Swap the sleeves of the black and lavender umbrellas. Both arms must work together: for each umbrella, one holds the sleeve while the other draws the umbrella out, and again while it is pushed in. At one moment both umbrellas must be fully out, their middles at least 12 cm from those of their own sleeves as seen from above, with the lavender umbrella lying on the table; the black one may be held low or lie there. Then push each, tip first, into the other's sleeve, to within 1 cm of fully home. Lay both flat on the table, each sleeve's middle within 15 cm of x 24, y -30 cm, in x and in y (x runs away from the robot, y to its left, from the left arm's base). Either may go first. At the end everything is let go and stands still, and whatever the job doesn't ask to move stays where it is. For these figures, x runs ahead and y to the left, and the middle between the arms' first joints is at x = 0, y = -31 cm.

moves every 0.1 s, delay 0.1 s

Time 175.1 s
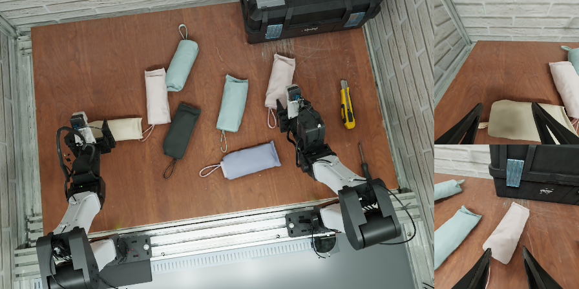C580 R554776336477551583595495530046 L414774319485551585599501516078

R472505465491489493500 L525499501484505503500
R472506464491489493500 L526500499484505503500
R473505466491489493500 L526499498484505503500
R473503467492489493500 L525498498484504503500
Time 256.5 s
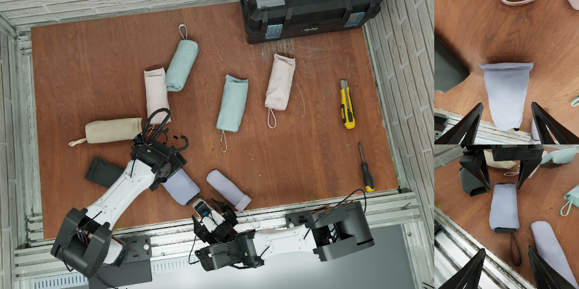C580 R499784256449563558575498567069 L465782284502600500575498566077

R536493500500496501500 L461485497498490503500
R536491499500496503500 L455489498499488502500
R524492500500497503500 L467494497499493502500
R525494501500498502500 L467496495498493502500
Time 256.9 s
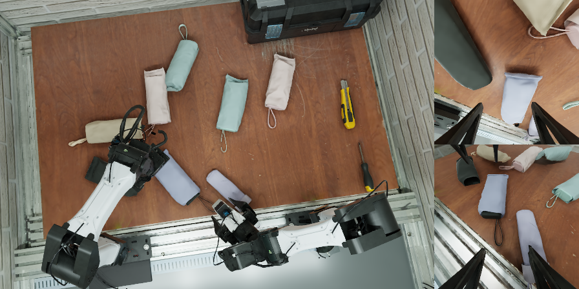C580 R511783256446563555571498571069 L453778284502600500565498576077

R528495501501498501500 L465496496498493502500
R537495501501497501500 L456495496499489502500
R527495502 L468496496499493502500
R528496505501499501500 L469496495499494502500
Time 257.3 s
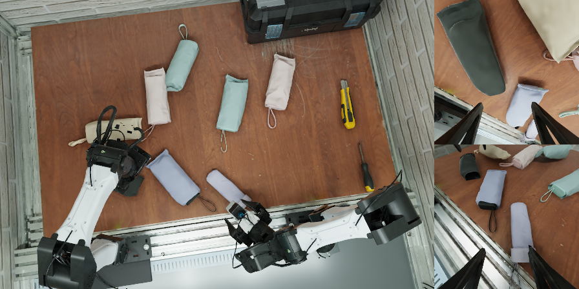C580 R520782254443564552567500574069 L441776283502600500555499583077

R532497505502499500500 L465496496498493502500
R538497504502498501500 L458496496498491502500
R530497505 L467496496499494502500
R519499508503502500500 L474496497499496502500
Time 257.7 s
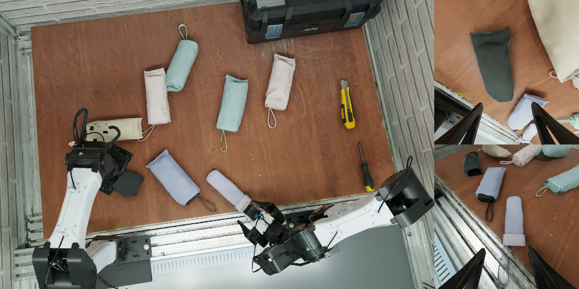C580 R529781253439563548563502578069 L430775282502600499546500589077

R510499510503503499500 L477496498499497502500
R505498508503503500500 L476496499499496502500
R503497506502502501500 L479495500500497502500
R502497505502502501500 L482495502500498502500
